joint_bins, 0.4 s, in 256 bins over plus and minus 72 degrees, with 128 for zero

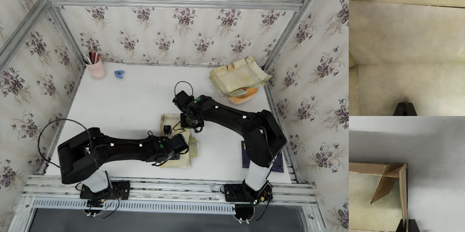R joints 42 108 77 -50 9 40, 295 -61 64, 25 0 -97, 4 -100 1, 2. L joints -65 93 46 -23 -14 -63, 175 28 16, 37 -17 -91, -2 -98 18, 0. Camera -118 15 832, 51 0 -86, 2 -100 1

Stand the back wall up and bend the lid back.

125 137 144 104 113 126 1 128 128 128 127 128 128 0
